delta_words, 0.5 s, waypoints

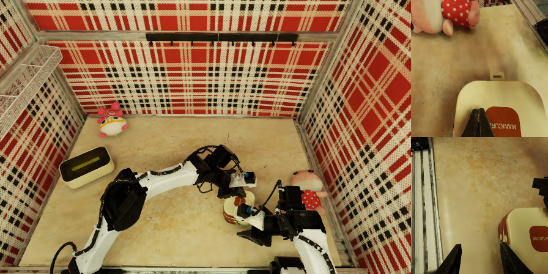R 125 753 257, -72 67 19, 25 -1 97, 45. L 143 786 386, 73 66 -18, -23 -1 -97, 0. Camera 883, 1 76 64, 100 -1 0

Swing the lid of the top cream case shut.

R open 1 L left 37 up 54 away 7 tipaway 0 open 40
